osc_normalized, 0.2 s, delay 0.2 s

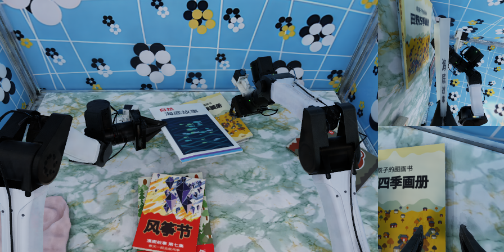R 601 -164 37, 45 31 -83, 39 -91 -13, 45. L 475 80 106, 38 -91 -14, 18 -7 98, 3. Camera -101 12 716, 68 -1 -73, -1 -100 0

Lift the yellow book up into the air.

[-0.006, 0.005, -0.026, -0.003, 0.005, -0.006, 0.03, -0.109, 0.030, 0.014, -0.007, -0.002, -0.030, 1.00]
